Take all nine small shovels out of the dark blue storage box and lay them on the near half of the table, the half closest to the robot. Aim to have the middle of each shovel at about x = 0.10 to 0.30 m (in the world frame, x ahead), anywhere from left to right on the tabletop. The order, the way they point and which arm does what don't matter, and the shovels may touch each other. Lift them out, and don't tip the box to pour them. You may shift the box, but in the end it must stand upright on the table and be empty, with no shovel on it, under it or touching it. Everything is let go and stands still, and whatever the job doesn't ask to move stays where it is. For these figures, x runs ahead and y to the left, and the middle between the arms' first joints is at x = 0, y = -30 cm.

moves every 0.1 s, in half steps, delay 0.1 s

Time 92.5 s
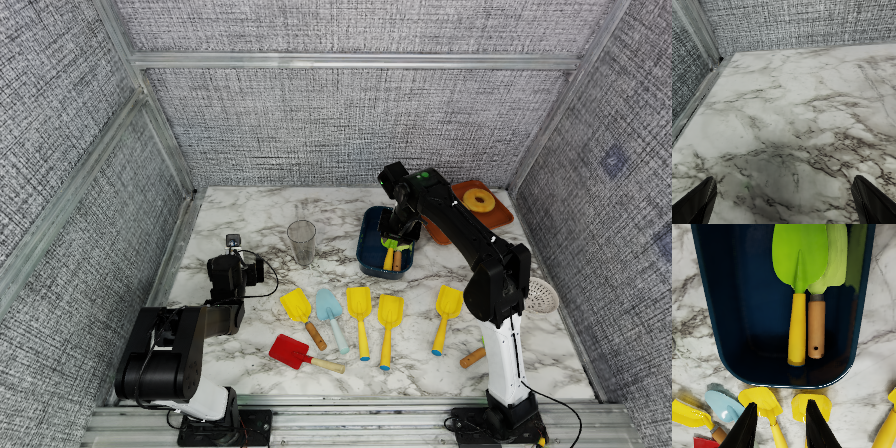C551 R538681382491599513596511476032 L432694379484541590599512512091

R514502500499498494500
R512500502
R513500504
R511500504
R507500503
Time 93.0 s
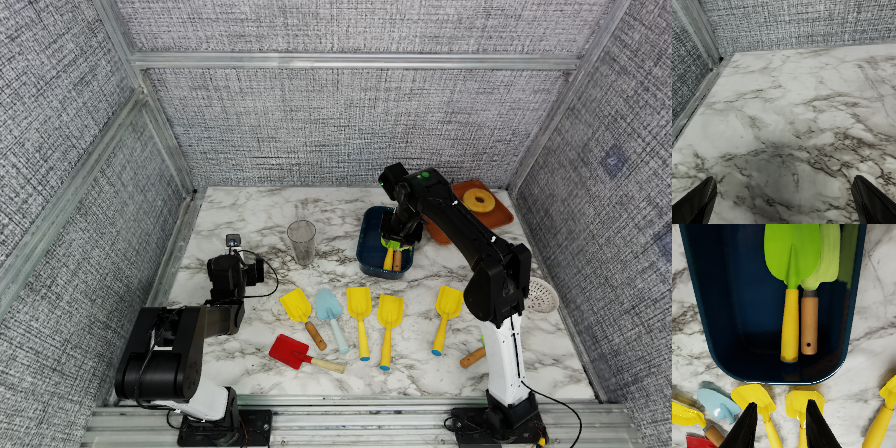C551 R539681382494599511597509477032 L432694379484541590599512512091

hold
hold
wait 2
R498526514496500499493
R501552530493500497493
R501560534493500497500
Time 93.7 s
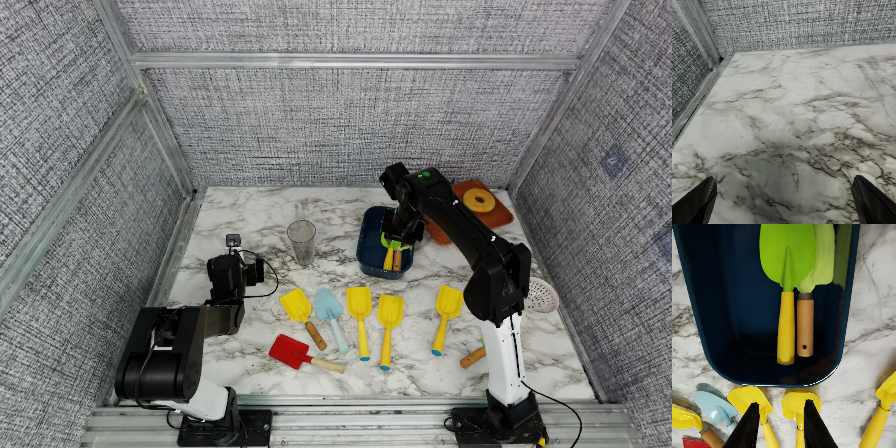C551 R540682383495599511597508477028 L432694379484541590599512512091

R506570536493500497500
R503564542496500499500
R499552543
R497560541498498500500
R497562533
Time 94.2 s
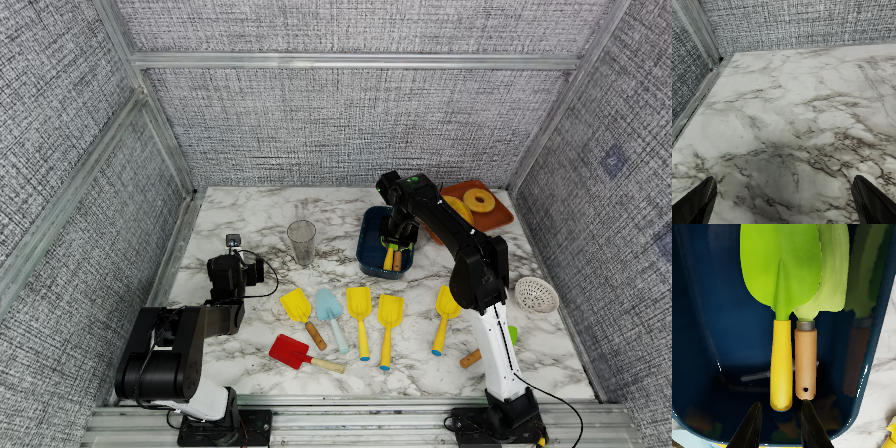C551 R542697389498600505597503476026 L432694379484541590599512512091

R497560529496498501500
R497544521
R495534517
R494528511
R493528509
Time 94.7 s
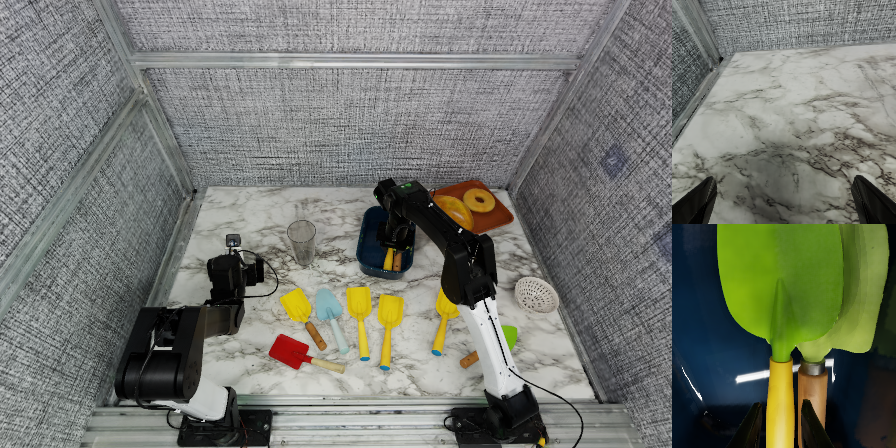C551 R542707393500600502597501477026 L432694379484541590599512512091

R497534505
R496532503
R496528503
R496528503
R498530500
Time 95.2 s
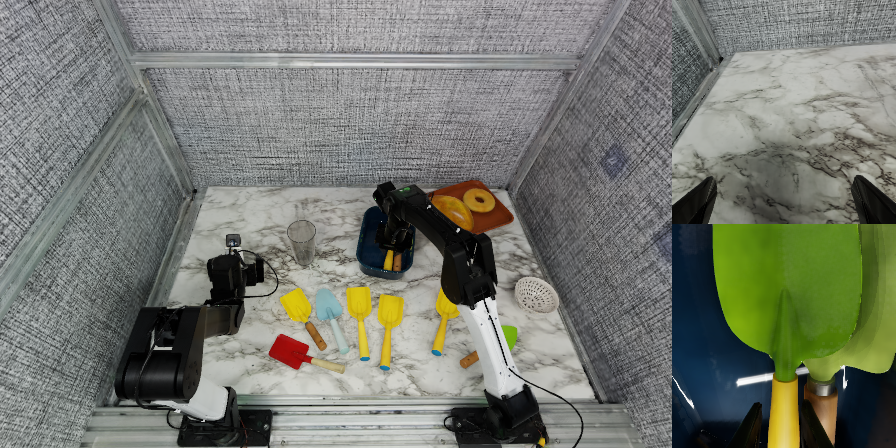C551 R541711394499600503597502477026 L432694379484541590599512512091

R498532498
R500528498
R500522498
R499518496
R499516496
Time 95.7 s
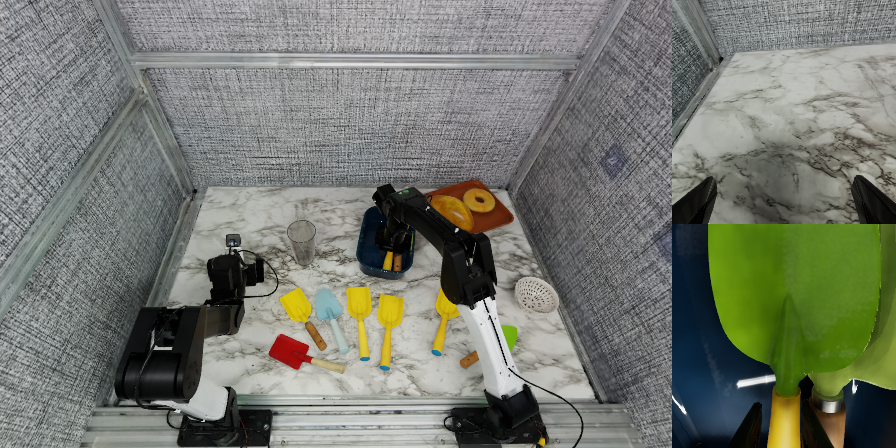C551 R541713394499600504597502477026 L432694379484541590599512512091

R499516494
R499516494
R501514494
R499508496496500501474
R499504496498500500474
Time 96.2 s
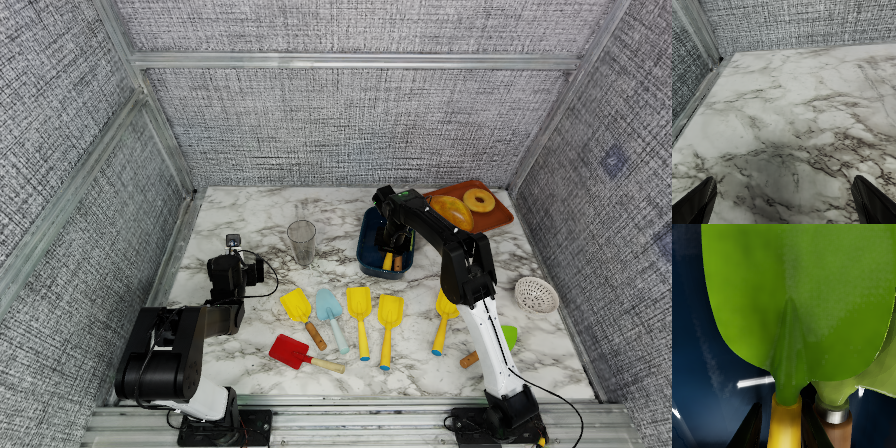C551 R541715394499600504597502477023 L432694379484541590599512512091

R500502498498500500481
R500502498498500500480
R500502498498500498480
hold
hold
hold
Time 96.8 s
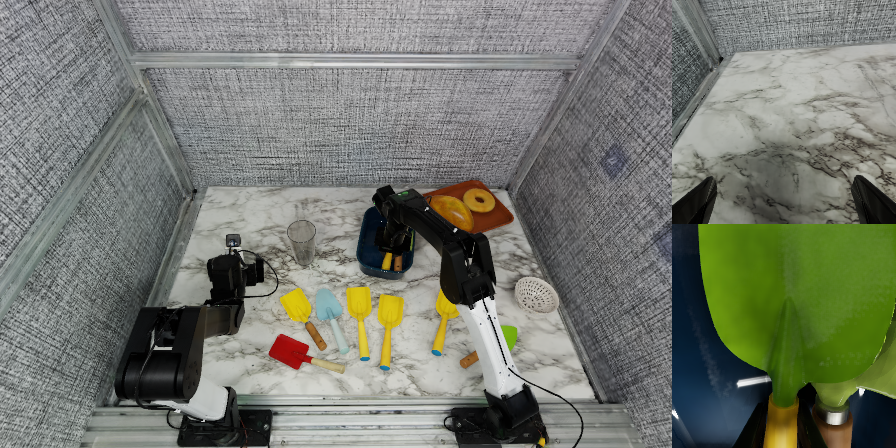C551 R541715394499600503597502477020 L432694379484541590599512512091

hold
R500466498
R500430498
R501384496509500503490
R503348493517500507490
